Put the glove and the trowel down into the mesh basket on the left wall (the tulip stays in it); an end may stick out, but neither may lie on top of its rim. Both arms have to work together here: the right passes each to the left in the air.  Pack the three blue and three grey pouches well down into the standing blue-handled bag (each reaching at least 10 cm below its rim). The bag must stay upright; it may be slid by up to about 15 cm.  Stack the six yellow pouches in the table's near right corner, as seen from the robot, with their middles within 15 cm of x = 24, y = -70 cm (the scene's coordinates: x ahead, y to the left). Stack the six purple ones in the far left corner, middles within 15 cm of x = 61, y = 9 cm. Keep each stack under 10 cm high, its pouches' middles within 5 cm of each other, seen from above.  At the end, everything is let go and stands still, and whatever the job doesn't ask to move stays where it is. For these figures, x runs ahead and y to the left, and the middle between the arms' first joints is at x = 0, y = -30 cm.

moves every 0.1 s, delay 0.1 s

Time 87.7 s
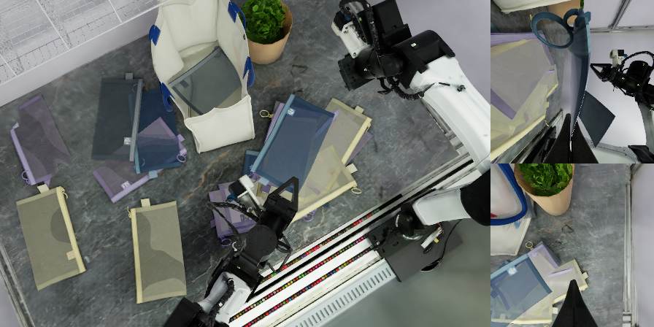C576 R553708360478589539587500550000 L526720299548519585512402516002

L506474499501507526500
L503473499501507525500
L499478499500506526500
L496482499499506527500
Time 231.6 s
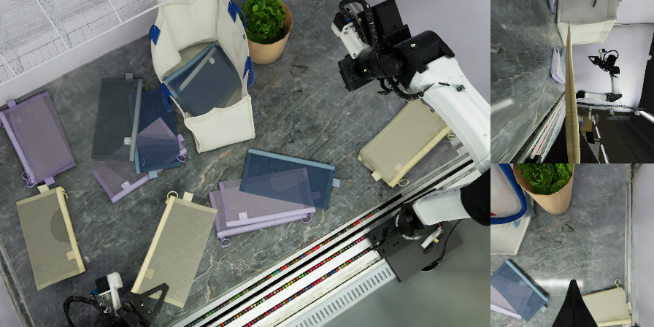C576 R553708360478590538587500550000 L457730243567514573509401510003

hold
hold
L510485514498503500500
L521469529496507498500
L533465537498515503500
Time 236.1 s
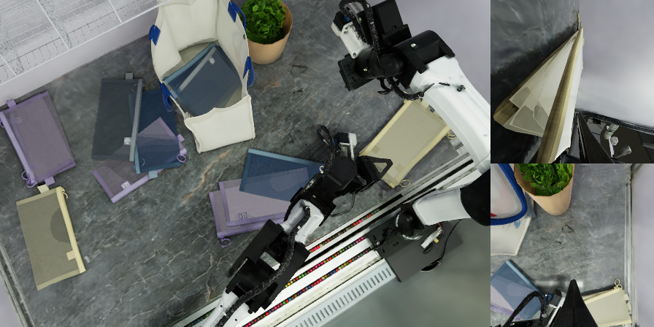C576 R553708360477589539586500550000 L586746314588529537524405517020

L489508502492497525507
L494497505495497521508
L500486508499497516500
L501486507502498511500
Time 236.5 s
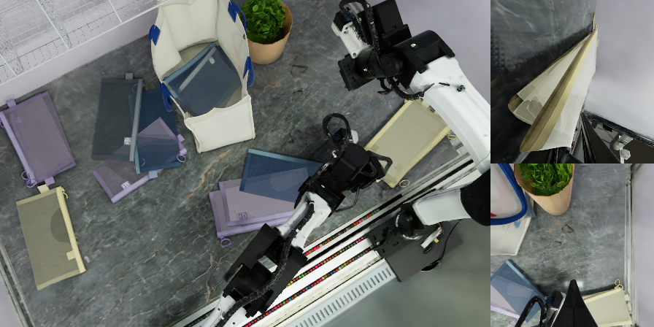C576 R553708360478589539586500550000 L586746315581548533542413525029

L500488507504498506500
L501488506506498502500
L502487507506498500500
L502486507507498500500
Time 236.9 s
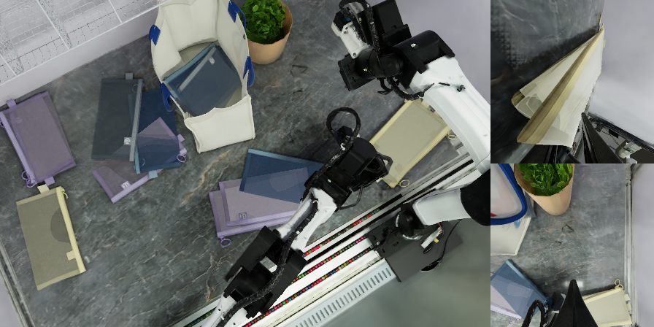C576 R553708360478589539586500550000 L585746315577555532548417528030

L502486507507499499500
L502487507506499499500
L502487507505499498500
L502487506504499498500
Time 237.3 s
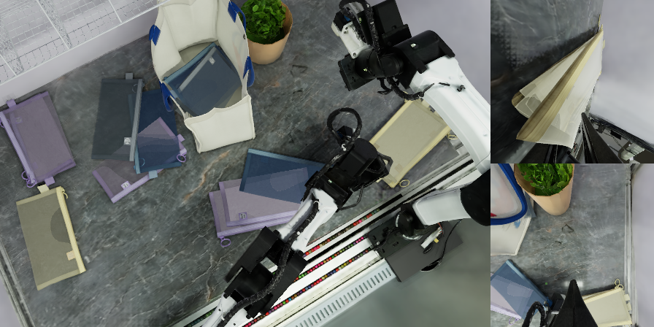C576 R553708360478589539586500550000 L585746315576556533549417526030

L503487505504499498500
L503488504503500497500
L504489503503500497500
L504490502502501497500
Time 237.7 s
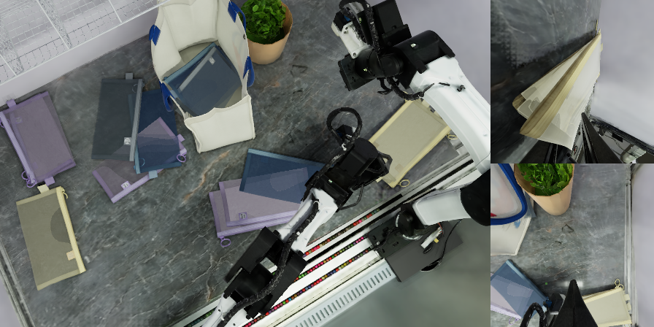C576 R553708360478589539586500550000 L585746316575556535550417525030

L503491502502501497500
L503493501
L502496500
hold
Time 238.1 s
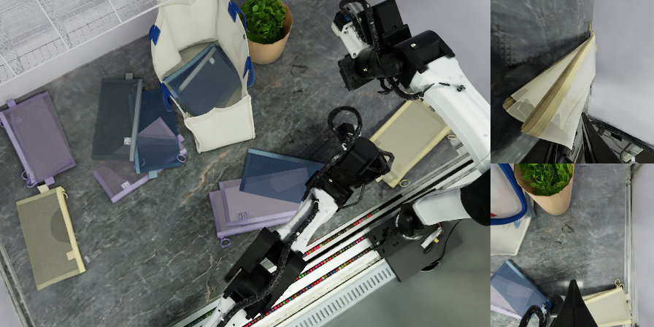C576 R553708360478589539586500550000 L585743317576553536548415524030

hold
L500502499
L500502499
L500502499
hold
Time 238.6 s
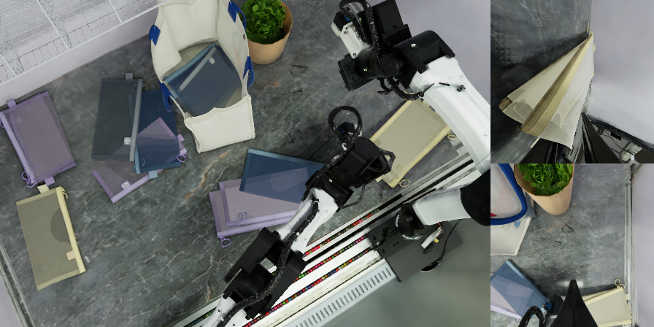C576 R553708360478589539586500550000 L586743317577553537548415523030

hold
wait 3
L485504492498500504500
L471506485497501507500
L461496481497502511500
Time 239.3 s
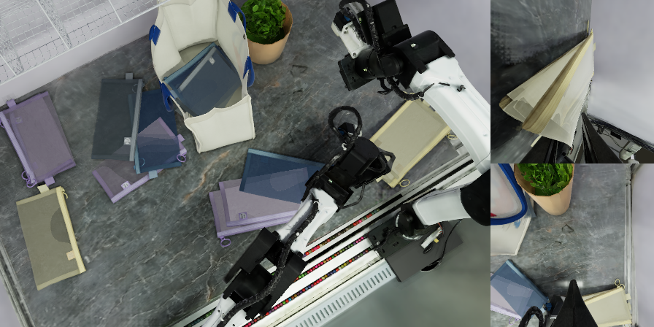C576 R553708360478589539586500550000 L585743316577554536548416523030

L459484482499503513500
L450479491512508517500
L441482494524513521500
L434502495532518526505
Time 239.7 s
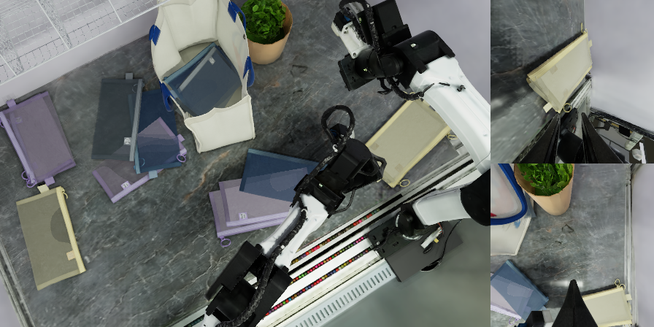C576 R553708360478589539586500550000 L575732311574557535556419514030

L433519497535520530505
L436527499537522532506
L439525501539523532500
L441513503542524531500
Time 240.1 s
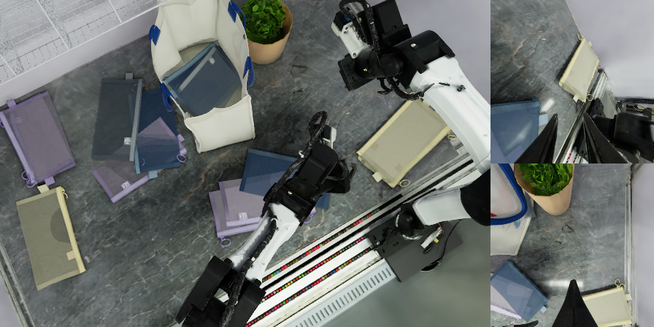C576 R553708360478589539586500550000 L556733309567562541574436477037

L443503505545525530500
L442511505545525530500
L441525505543525531500
L453538501530519526500
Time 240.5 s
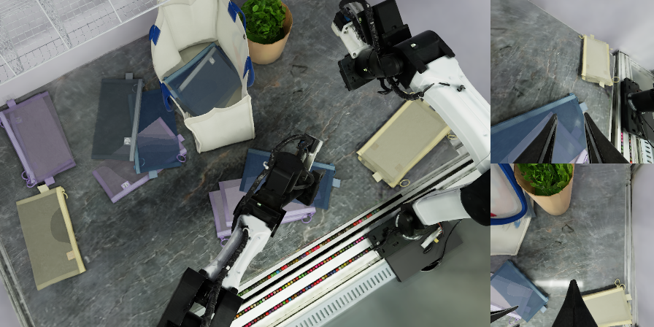C576 R553708360478589539586500550000 L538735309561561551576475440038

L466543498518513519500
L483535498509507511500
L491537498503503506500
L492543494497501505500
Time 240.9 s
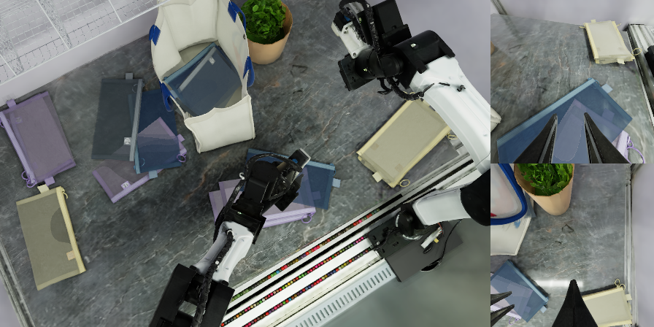C576 R553708360478589539586500550000 L529741309558559556569501428038

L491548491494500504500
L490542491493499504500
L491534492494499503500
L491527493495499503500
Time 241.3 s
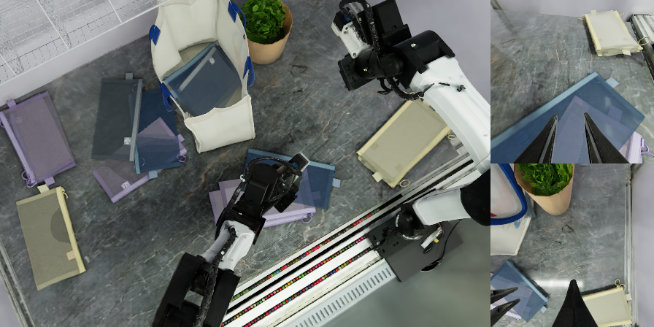C576 R553708360478589539586500550000 L529747309558560555568502427038

L491525493495499503500
L491526492494499503500
L491527492494498503500
L492524492494499502500
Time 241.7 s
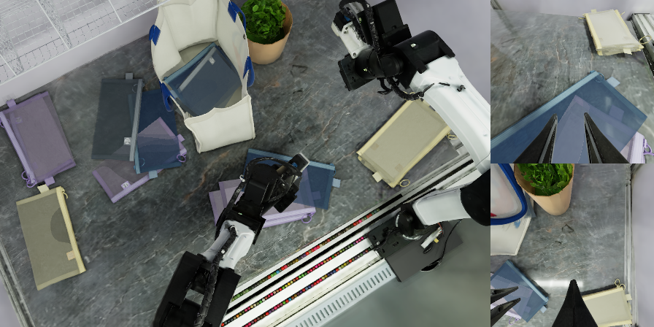C576 R553708360478589539586500550000 L528748309557561555568502427038

L494517494496499502500
L495513495496499502500
L495512495496499502500
L495512495496499502500
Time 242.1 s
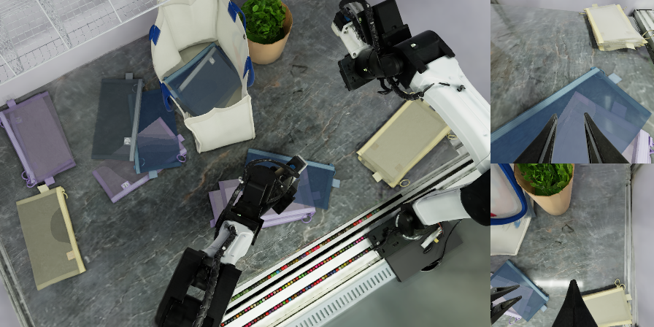C576 R553708360478589539586500550000 L528750308557561555568502427038

L495511495496499502500
L496511495496499502500
L496510494496499502500
L496510494496499502500
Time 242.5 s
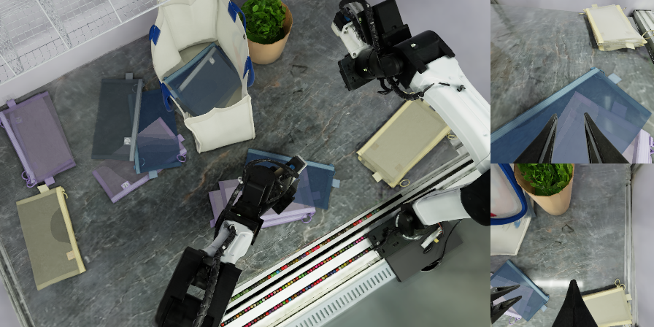C576 R553708360478589539586500550000 L528750309558560555568502427038

L496510495496499502500
L497509495496499502500
L497508496497499502500
L497508496497499502500
L497508496497499502500
L497508496497499502500
L497508496497500502500
L497507496497500502500
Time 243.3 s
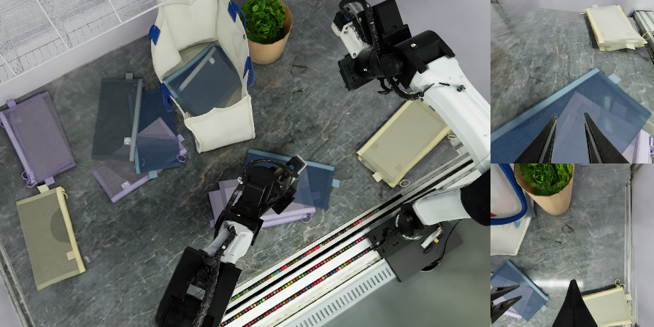C576 R553708360478589539586500550000 L528750308558560555568501427038

L497507496497500502500
L497507496497500502500
L497507496497500502500
L497507496497500502500
L492506491498500502500
L487504485499501502500
L480504478
L476504474498502502500
L472505470498503503500
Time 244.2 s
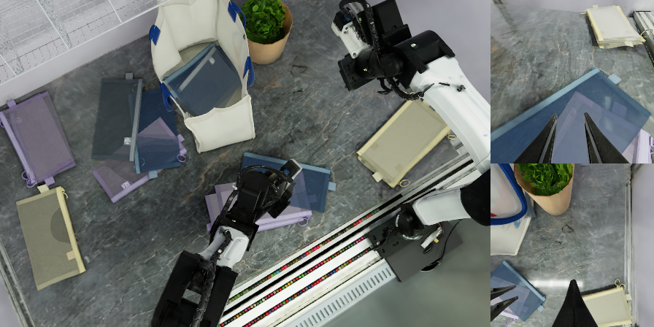C576 R553708360478589539586500550000 L524750305557559556569501428038

L470505466499504503500
L467505462499505503500
L467506460498505503500
L467506459498506503500
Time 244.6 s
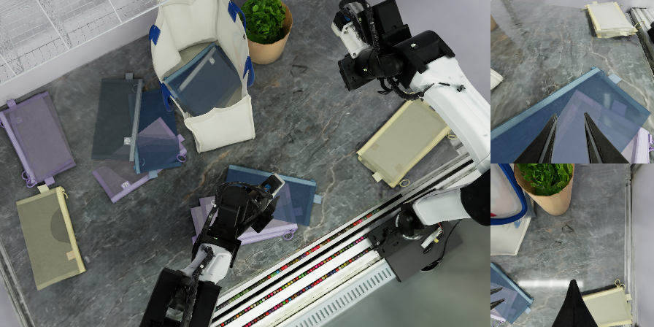C576 R553708360478589539586500550000 L514750297557559556570501428038

L468507458498506504500
L466508459497504504500
L465508461497501504500
L476508472497501504500
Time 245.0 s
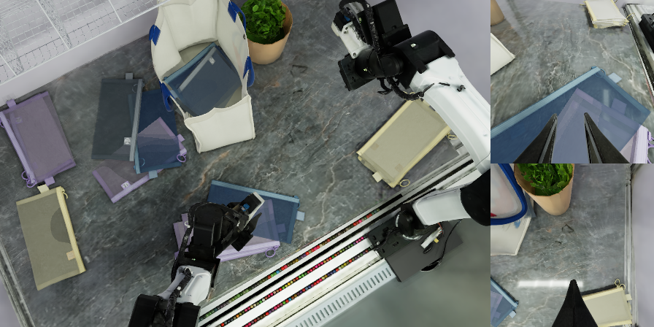C576 R553708360478589539586500550000 L503750286558559556570501428038

L488508481497502504500
L497502485494503504500
L499496483490502505500
L501485486490502504500
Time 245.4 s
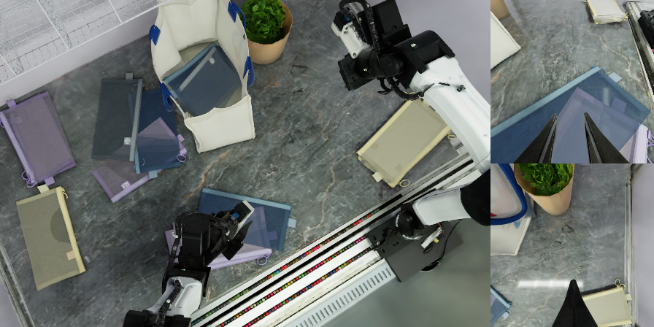C576 R553708360478589539586500550000 L498750282556561556570500429038

L504475493494502504500
L508466498497503501500
L513457502500504498500
L506450504495501492500
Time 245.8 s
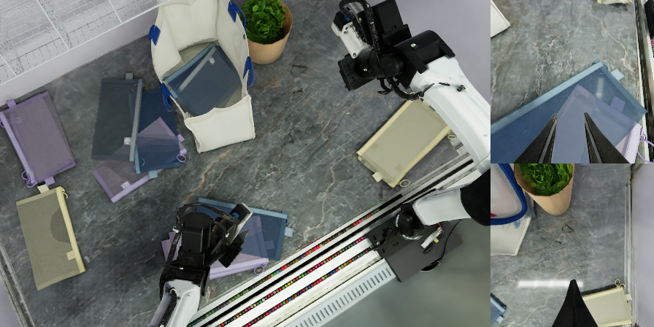C576 R553708360478589539586500550000 L496750276551573545572492431038

L498442509491496487500
L490436517488493483500
L485435521488490482500
L481443522485490481500
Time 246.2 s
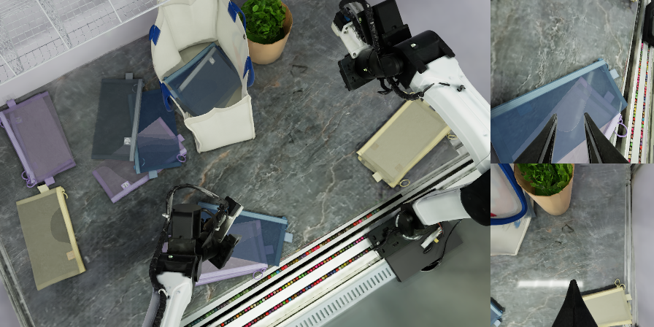C576 R553708360478589539586500550000 L490744273550581531577474442038

L479456519481489480500
L476464519478488480500
L475464520478487480500
L476459524479486481500
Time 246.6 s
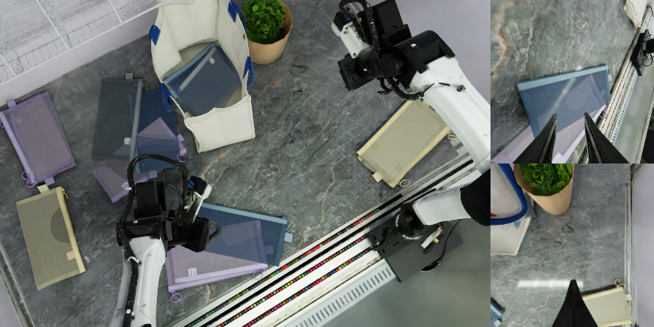C576 R553708360478589539586500550000 L479739275556582513581449470038

L477457526480486483500
L475463538487487485500
L473469549492487488500
L483474542500490491500
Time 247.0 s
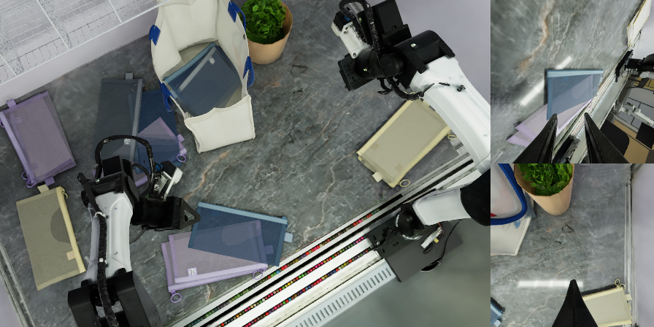C576 R553708360478589539586500550000 L468736281565576496576435502038

L495475531507494494500
L505473520511496496500
L505473523514497497500
L504475526516497498500
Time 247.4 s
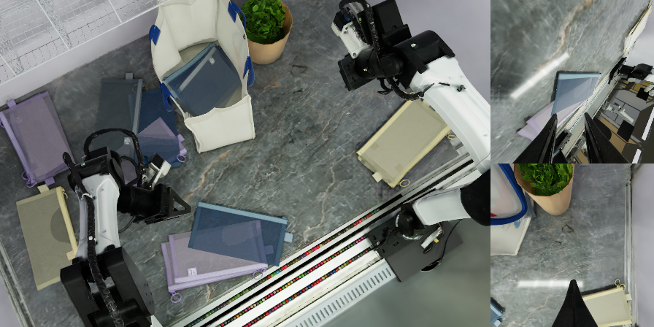C576 R553708360478589539586500550000 L464736283569572492573433513038

L504475527517498498500
L503477526516498499500
L501479522515498499500
L501486515511499500500
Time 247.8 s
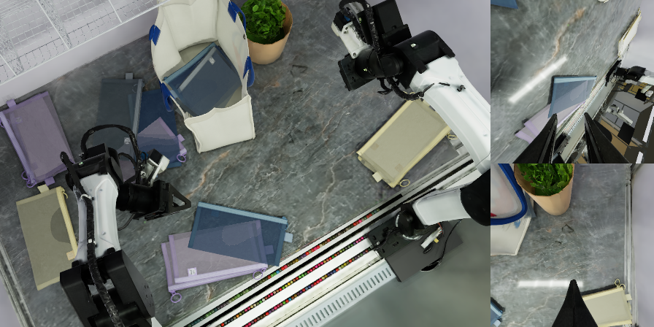C576 R553708360478589539586500550000 L464732287570572498571431510038

L501494508506500500500
L500501504
L500503501
L500503500
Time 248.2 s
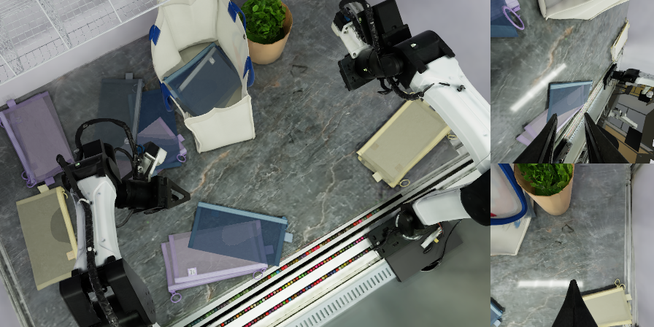C576 R553708360478589539586500550000 L464729290570571505571430505038

L500503499
L500503499
L500503499
L500502499
L500502499
L500503499
L499503499
L500503499
R491509478499492497500 L501505482497510494500
R483517456497484493500 L503507466495519488500
R476524437496478491500 L500514463496523485500
